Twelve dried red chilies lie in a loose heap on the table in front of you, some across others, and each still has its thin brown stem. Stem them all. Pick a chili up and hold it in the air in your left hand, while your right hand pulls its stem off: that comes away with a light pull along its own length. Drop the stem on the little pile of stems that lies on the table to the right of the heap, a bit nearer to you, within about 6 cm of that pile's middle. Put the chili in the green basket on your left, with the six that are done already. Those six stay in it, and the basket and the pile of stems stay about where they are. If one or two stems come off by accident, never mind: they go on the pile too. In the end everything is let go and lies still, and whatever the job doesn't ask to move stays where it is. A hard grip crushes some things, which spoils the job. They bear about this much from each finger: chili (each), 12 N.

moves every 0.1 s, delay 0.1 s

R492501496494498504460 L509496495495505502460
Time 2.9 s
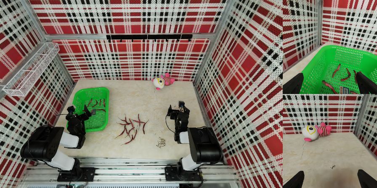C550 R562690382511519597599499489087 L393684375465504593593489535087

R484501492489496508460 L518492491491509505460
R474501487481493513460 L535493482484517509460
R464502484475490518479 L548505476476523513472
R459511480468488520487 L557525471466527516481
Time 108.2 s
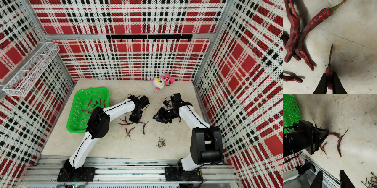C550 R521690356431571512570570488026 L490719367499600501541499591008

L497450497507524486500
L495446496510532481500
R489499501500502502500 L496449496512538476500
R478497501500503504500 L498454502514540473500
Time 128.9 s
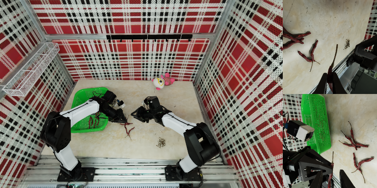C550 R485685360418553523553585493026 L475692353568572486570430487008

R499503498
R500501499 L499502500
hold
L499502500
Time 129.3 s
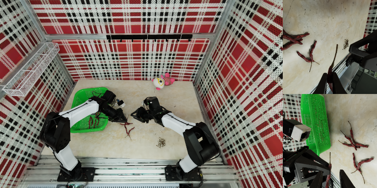C550 R485686359418553523553585493026 L475692353569571486570430486008

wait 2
R494504501498500500500
R488506503495499500500
R484508504495498500500
R482504507497497500500
R483497507500497501500
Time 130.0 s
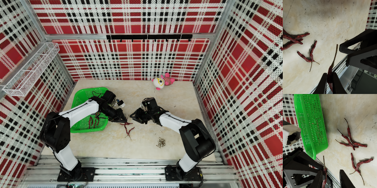C550 R482692360419556518555583489026 L475692353569571486570430486008

R485494506500497502500
R487495504
R488495504500498501500
R489494504
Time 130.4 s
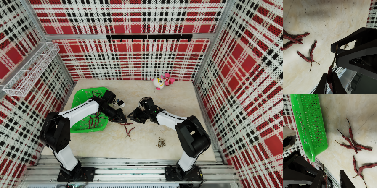C550 R479693360419557516556582489026 L475692353569571486570430486008

R489494504
R492494503
R494493504
R495491505
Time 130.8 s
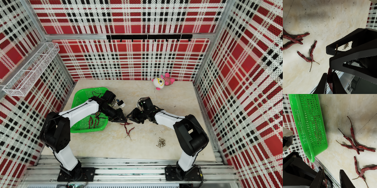C550 R477694360419557515556582489026 L475692353569571486570430486008

R495491505
R495491505
R496491505
R496492504
R498496502
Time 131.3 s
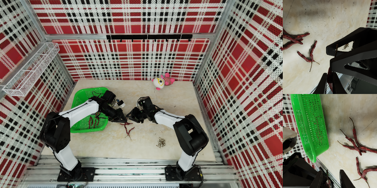C550 R476692361419556516555583490026 L475692353569571486570430486008

hold
hold
hold
R500500500500499500479
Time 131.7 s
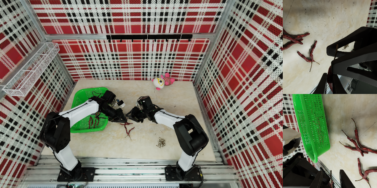C550 R476692361418556516555583490026 L475692353569571486570430486008

R500500500500499500479
R500500500500499500490
hold
hold
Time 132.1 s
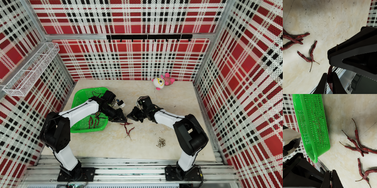C550 R476692362418556516555583490002 L475692353569571486570430486008

hold
hold
hold
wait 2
R501500500
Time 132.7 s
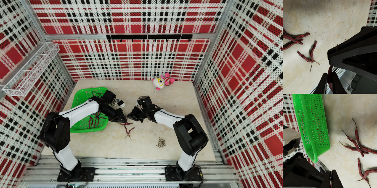C550 R476692362418556515555583491002 L475692353569571486570430486008

R501499502
R502499504
R502499506
R504498508
